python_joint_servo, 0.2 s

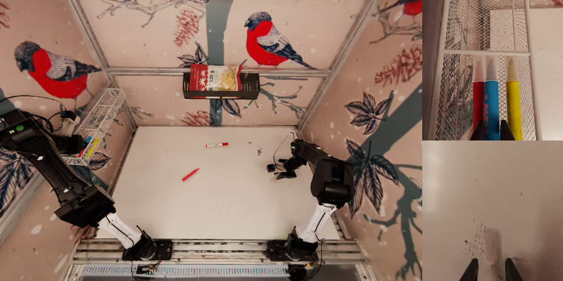R joints -11 112 77 -57 -18 -111, 343 -319 41, -1 32 -95, 99 15 4, 27. L joints 49 106 133 -90 26 43, 307 542 348, 58 1 -81, -1 -100 -2, 15. Camera -100 46 874, 64 0 -77, 0 -100 1
right.servo_j([-0.196, 1.963, 1.338, -1.002, -0.322, -1.932])
right.gripper.move(0.027)
left.servo_j([0.856, 1.848, 2.324, -1.579, 0.458, 0.754])
left.gripper.move(0.015)

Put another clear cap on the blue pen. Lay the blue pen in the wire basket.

left.servo_j([0.858, 1.847, 2.332, -1.590, 0.459, 0.757])
left.gripper.move(0.029)
